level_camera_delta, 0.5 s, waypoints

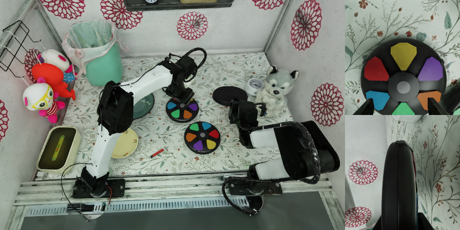R 257 741 544, -3 37 93, 3 93 -37, 32. L 25 743 573, 16 96 23, 81 0 -58, 64. Camera 832, -2 84 55, 100 2 0

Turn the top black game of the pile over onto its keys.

R503525496500501502468 L500500500500500500501
